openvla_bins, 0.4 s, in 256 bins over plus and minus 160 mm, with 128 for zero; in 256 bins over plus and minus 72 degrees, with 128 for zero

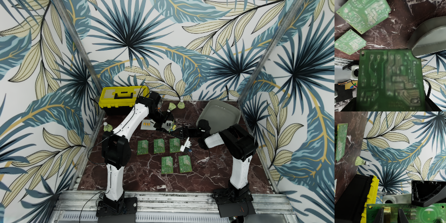R 28 132 822, -100 3 -7, 5 -35 -93, 18. L 24 89 797, 71 55 44, 42 -83 36, 72. Camera 887, 1 -63 -78

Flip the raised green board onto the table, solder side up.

155 129 128 128 127 127 44 104 134 143 151 121 145 89
